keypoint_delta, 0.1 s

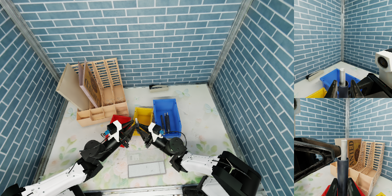R -50 625 316, -82 -24 52, 53 0 85, 14. L -71 579 308, 72 -19 66, 67 -1 -74, 18. Camera 888, -2 79 62, 100 2 0

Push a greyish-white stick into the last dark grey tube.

R497498520513526531500529506 L497498497504502497498501504
